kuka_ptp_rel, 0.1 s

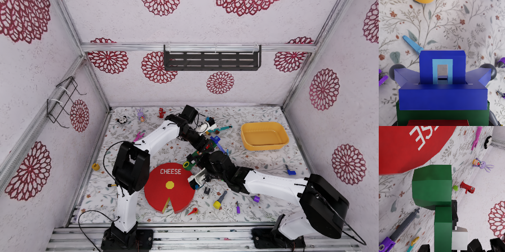R joints 50 87 45 9 8 -100, 291 15 136, 64 56 -52, 20 54 82, 26. L joints -31 118 100 -48 40 16, 353 -33 152, -5 -71 -70, -82 -37 43, 60. Camera -129 61 885, 64 -1 -77, -1 -100 0

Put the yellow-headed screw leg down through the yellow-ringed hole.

R: GRIP(25.1)
L: GRIP(47.6)
